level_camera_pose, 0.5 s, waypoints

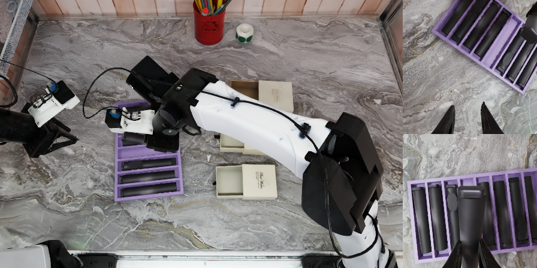R -120 600 250, -44 90 0, 1 0 100, 20. L -305 573 251, 43 87 23, 65 -12 -75, 32. Camera 693, -1 92 40, 100 1 0
R470650312456590500501500600020 L424643313543587523565488425032

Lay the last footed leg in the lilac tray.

R466656312469595497492501600016 L415648312546585526556495417032
